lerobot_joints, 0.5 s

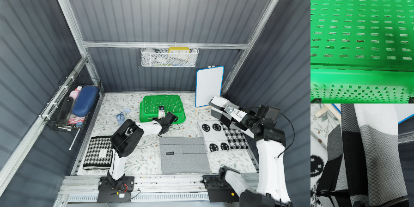R joints -23 54 65 -47 -13 -73, 277 -375 293, 81 -8 -58, 47 -50 73, 9. L joints -47 113 70 -10 -37 -37, 398 35 67, 76 7 -65, 8 -100 0, 81. Camera -131 90 864, 65 -1 -76, -1 -100 1
{"right_j1.pos": -23.1, "right_j2.pos": 53.7, "right_j3.pos": 64.7, "right_j4.pos": -47.0, "right_j5.pos": -13.1, "right_j6.pos": -73.1, "right_grip.pos": 10, "left_j1.pos": -46.5, "left_j2.pos": 112.6, "left_j3.pos": 70.1, "left_j4.pos": -10.1, "left_j5.pos": -37.2, "left_j6.pos": -37.3, "left_grip.pos": 90}

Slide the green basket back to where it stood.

{"right_j1.pos": -23.1, "right_j2.pos": 53.7, "right_j3.pos": 64.7, "right_j4.pos": -47.0, "right_j5.pos": -13.1, "right_j6.pos": -73.1, "right_grip.pos": 0, "left_j1.pos": -37.3, "left_j2.pos": 102.7, "left_j3.pos": 78.0, "left_j4.pos": -27.9, "left_j5.pos": -22.4, "left_j6.pos": -40.0, "left_grip.pos": 89}
